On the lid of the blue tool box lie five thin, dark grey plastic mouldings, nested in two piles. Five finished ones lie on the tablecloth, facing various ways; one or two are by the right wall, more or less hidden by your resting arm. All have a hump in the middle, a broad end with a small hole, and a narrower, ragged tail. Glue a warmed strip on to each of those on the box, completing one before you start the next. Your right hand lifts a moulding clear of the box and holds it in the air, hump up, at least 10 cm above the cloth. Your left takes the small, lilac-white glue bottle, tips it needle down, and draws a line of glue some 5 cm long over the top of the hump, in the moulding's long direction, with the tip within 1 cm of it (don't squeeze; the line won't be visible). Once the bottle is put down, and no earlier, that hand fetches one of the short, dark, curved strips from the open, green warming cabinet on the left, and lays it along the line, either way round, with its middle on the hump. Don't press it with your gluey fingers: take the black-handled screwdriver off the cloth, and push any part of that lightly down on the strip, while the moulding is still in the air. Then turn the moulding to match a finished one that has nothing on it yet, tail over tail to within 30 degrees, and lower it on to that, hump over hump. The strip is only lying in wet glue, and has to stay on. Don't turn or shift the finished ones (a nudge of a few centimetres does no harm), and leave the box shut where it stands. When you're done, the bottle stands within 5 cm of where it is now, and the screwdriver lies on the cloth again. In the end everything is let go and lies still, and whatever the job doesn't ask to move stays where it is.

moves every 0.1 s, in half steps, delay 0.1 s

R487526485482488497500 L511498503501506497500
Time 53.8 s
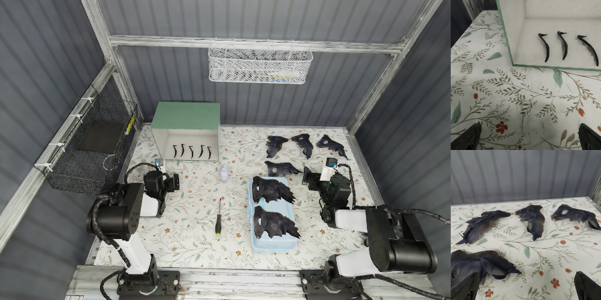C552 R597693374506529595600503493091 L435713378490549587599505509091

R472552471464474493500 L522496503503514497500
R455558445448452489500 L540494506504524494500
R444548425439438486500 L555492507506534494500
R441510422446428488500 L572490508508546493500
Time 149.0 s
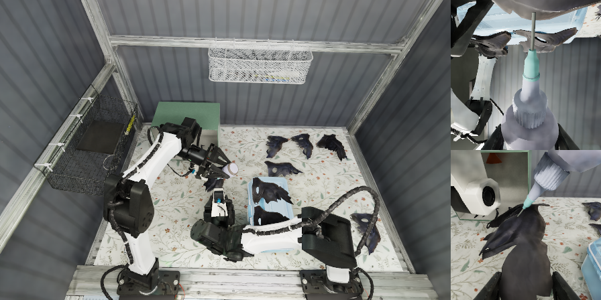C552 R496687339495524597600500505046 L506658347590536474527503596043

L491518538500498500500
L491518538
L493518538
L495518542504498499500
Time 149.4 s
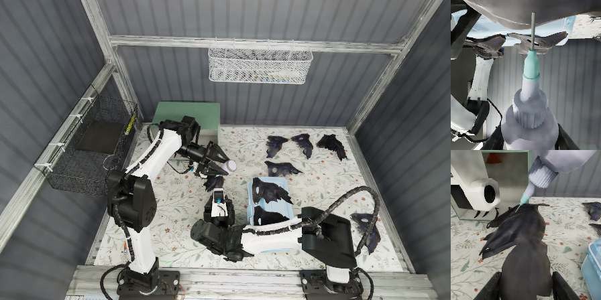C552 R496687339495524597600500505046 L505659351590536474526503596043

L496516533
L495516525
L499514521
L499514521
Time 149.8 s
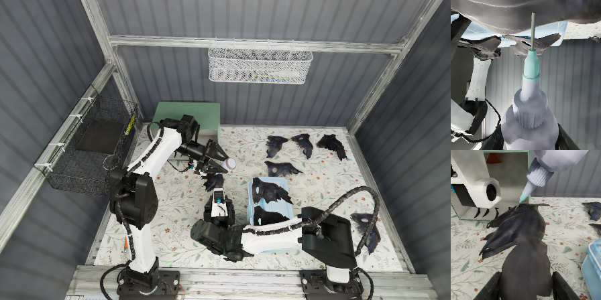C552 R496687339495524597600500505046 L505659353590536475526503597043

L499514521
L499514521
L499512517
L499508511
L499502504
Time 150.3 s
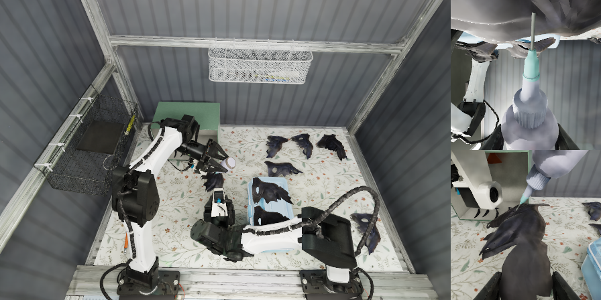C552 R496687339495524597600500505046 L505661355590536475525503597043

hold
hold
hold
hold
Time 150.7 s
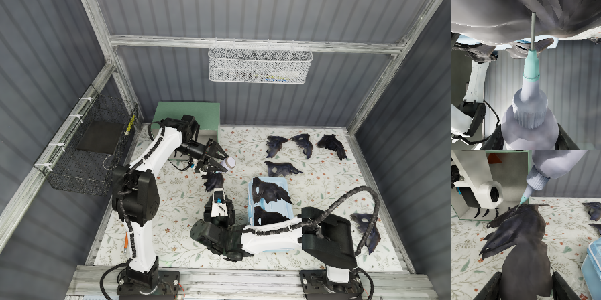C552 R496687339495524597600500505046 L505661355590536476526502597043

L495488497
L492478494500502500500
L488474495508504499500
L486478496516504499500
L492492507532506496500
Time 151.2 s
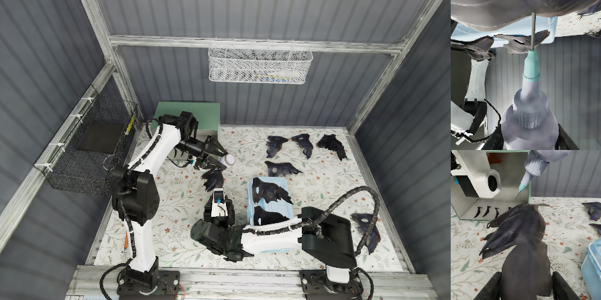C552 R496687339495524597600500505046 L504658356590536477526496596043

L495500518548508493500
R502510499489488480490 L499502521559508494500
R506518498479476461490 L498504520563508494500
R511512501472472452490 L495504523574510495500
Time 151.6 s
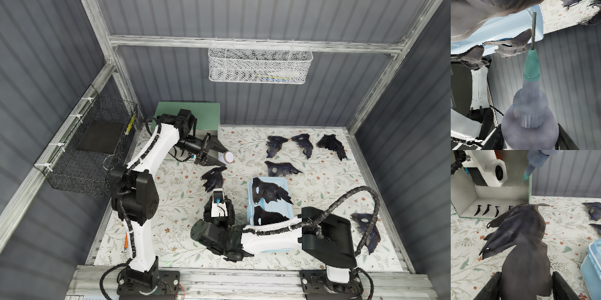C552 R496689338494526596600496507046 L504658359591536480529477593043

R518494503473470454490 L493498530591510496500
R520474508476474464490 L491498538606510497500
R518464511476474470490 L491500543615510499500
R515466508476474472490 L491502549625510502500
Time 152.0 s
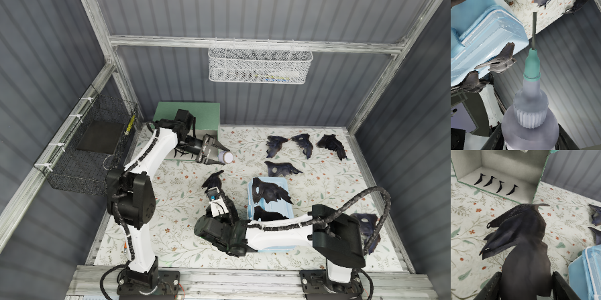C552 R498691338489541591594474523046 L503660363592536488531445577043

R516470505477474474490 L489504556630510504500
R520472504477474476490 L487508552626508508500
R520472504476474476490 L487506550623508509500
R520468504477474480490 L489506544608506509500
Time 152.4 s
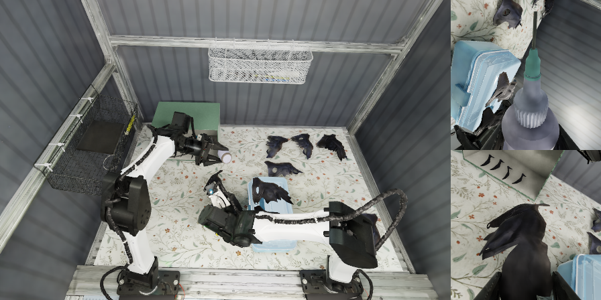C552 R500688339486553584586465537046 L502665368593538501534415539043

R520466504478474484490 L490502539596504511500
R521468501477474486490 L490498535587502510500
R523470499475474487490 L490494533581500510500
R523468499475472489490 L490490533578500508500
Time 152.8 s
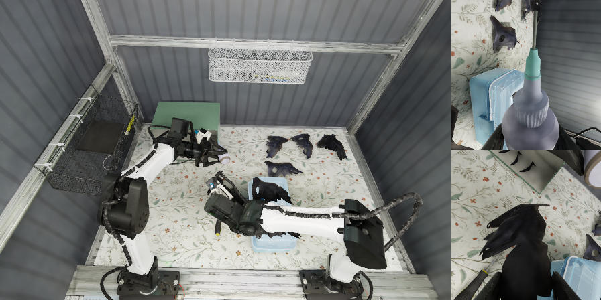C552 R503686340483564575577461551046 L501670372592538509538407506043

R524468496474472492490 L490488535576500509500
R525468494475472493490 L492488534576500509500
R525466494473470494490 L492488534576500509500
R527466493473470496490 L491490532575500510500
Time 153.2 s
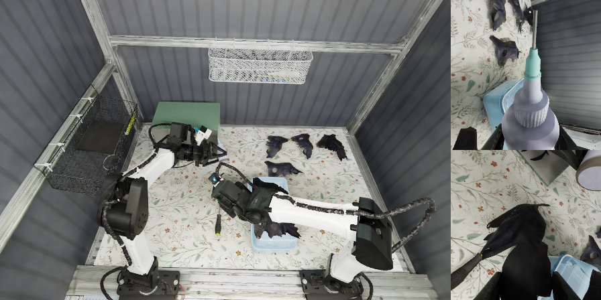C552 R507684341480575564568464564046 L501673374592536516539410481043

R529464493472470498490 L492490534575500510500
R529462493473472502490 L492494534573498510500
R529462493474472504490 L494498533570498509500
R529460493475472508490 L493502532568498510500
